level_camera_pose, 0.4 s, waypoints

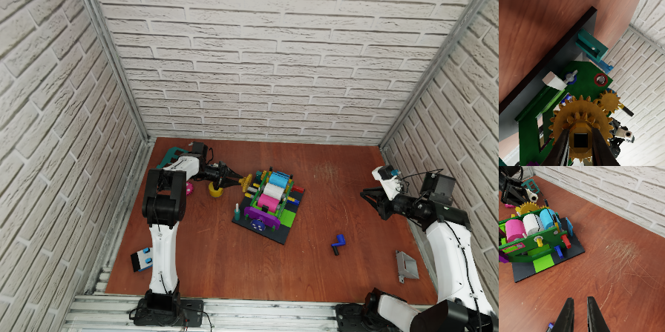R 385 654 408, -53 54 65, 78 0 63, 15. L -13 807 556, 93 37 1, 29 -76 59, 22. Camera 905, 3 79 61, 100 -4 0
R596663352447554565578500563015 L497702389593537501529424559022

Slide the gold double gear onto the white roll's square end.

L498698388595532500526423558010
